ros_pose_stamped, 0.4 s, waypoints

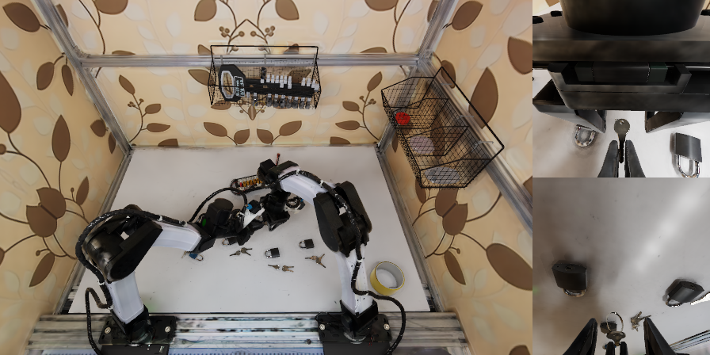R 315 -68 60, -13 23 -96, -91 -41 3, 40. L 304 -35 68, 36 -77 -52, -90 -43 1, 3. Camera -156 -61 892, 63 0 -78, -1 -100 -1
right_pose: {position: {x: 0.3149, y: -0.0676, z: 0.0596}, orientation: {x: -0.831, y: 0.540, z: 0.119, w: 0.059}}
right_gripper: {position: 0.0400}
left_pose: {position: {x: 0.3037, y: -0.0347, z: 0.0678}, orientation: {x: 0.738, y: -0.462, z: 0.413, w: 0.266}}
left_gripper: {position: 0.0032}

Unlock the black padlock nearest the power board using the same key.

right_pose: {position: {x: 0.3162, y: -0.0617, z: 0.0626}, orientation: {x: -0.826, y: 0.549, z: 0.112, w: 0.068}}
right_gripper: {position: 0.0406}
left_pose: {position: {x: 0.3037, y: -0.0348, z: 0.0659}, orientation: {x: 0.739, y: -0.462, z: 0.412, w: 0.265}}
left_gripper: {position: 0.0000}
